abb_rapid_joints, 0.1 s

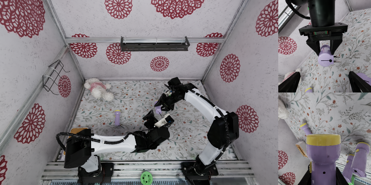R joints 22 100 88 -61 -35 51, 319 -74 198, 3 62 -79, -38 -72 -58, 36. L joints -76 90 58 0 -56 14, 232 -52 230, 93 -26 -27, -38 -67 -64, 93. Camera -131 53 888, 64 -1 -77, -1 -100 0
T_ROB_R: MoveAbsJ [21.5,100.1,88.4,-60.7,-34.6,51.0], vmax, fine, tool0;
T_ROB_R: g_MoveTo 36.2;
T_ROB_L: MoveAbsJ [-75.9,90.4,58.0,0.5,-56.4,14.3], vmax, fine, tool0;
T_ROB_L: g_MoveTo 93.2;

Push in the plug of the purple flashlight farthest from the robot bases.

T_ROB_R: MoveAbsJ [21.5,100.1,88.4,-60.6,-34.6,50.9], vmax, fine, tool0;
T_ROB_R: g_MoveTo 0.0;
T_ROB_L: MoveAbsJ [-74.4,91.9,59.4,0.3,-54.7,14.4], vmax, fine, tool0;
T_ROB_L: g_MoveTo 93.8;
